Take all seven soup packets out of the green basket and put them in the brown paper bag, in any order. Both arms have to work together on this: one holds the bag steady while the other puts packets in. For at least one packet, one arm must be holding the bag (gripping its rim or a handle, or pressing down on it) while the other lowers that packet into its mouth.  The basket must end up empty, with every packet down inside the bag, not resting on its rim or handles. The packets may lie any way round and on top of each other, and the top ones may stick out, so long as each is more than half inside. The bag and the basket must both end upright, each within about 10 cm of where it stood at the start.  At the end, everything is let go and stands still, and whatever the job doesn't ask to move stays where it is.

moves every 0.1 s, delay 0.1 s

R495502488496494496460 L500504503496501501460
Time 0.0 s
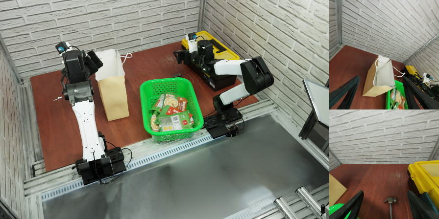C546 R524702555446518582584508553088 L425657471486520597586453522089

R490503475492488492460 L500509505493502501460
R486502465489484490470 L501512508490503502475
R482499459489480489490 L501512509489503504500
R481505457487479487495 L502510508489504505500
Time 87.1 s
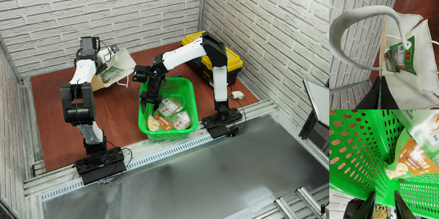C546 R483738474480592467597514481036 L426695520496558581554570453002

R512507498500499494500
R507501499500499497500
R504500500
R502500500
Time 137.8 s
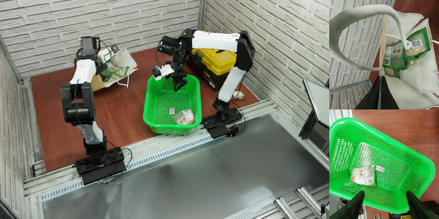C546 R510715500478598498460493592085 L426695520496558581554570453002

R547521477487511473500
R546523477484510473500
R538526480479506476500
R531528481474504478500
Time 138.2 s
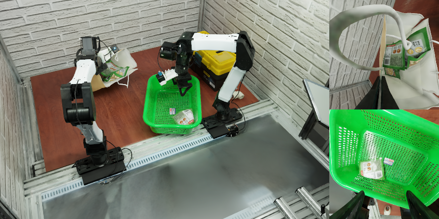C546 R519720496494599491469507595085 L426695520496558581554570453002

R523530484471502481500
R517528484469499484500
R513518484475497488500
R511514484477497490500
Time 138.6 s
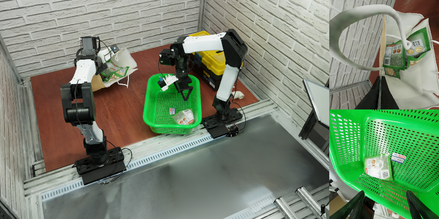C546 R524729496507595469476531592085 L426695520496558581554570453002

R510511484478497491500
R511512484477498490500
R512509486481499491500
R512505485482499492500
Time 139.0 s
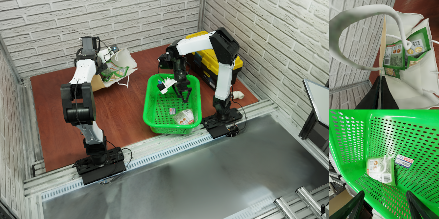C546 R523734495511589456476545586085 L426695520496558581554570453002

R511503486483499492500
R511505486482499491500
R511506486482499490500
R511504486482499490500
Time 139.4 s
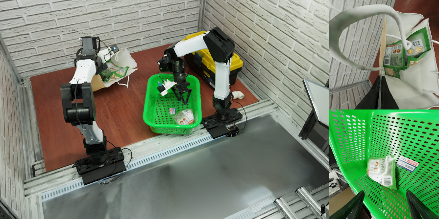C546 R524737494512585448476553581085 L426695520496558581554570453002

R511501487483500491500
R510498488486500492500
R510494488488500493500
R510493488490500492500
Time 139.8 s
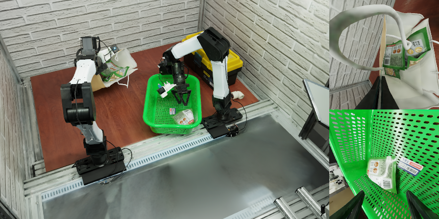C546 R524740494514581442476559577085 L426695520496558581554570453002

R510493488490500492500
R510493488490500492500
R510492489491500492500
R509491491494500494500
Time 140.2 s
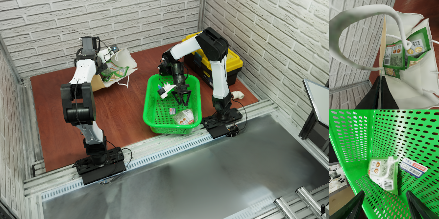C546 R525740493516578439477563574085 L426695520496558581554570453002

R507492494496501495500
R505494496497500496500
R503496498
R502498499
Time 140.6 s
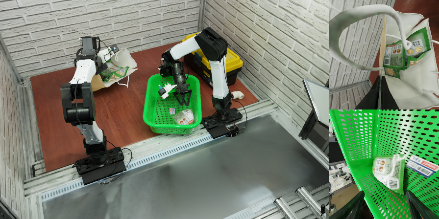C546 R526738491519574436480567571085 L426695520496558581554570453002

hold
hold
hold
hold
